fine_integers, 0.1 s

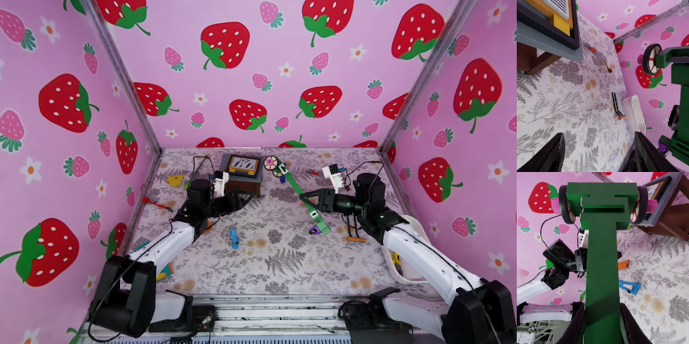R 284 -82 265, 35 92 -21, 40 -34 -85, 28. L 334 106 187, 50 -79 -36, -24 -53 82, 65. Camera -122 61 885, 64 0 -77, -1 -100 -1
28364,-8158,26455,-18162,-1399,-6278,2788,33432,10623,18661,20086,581,6982,6492

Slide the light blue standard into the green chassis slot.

27993,-8737,23014,-19234,-3438,-6965,0,32218,12310,17860,21366,-2181,7615,6482
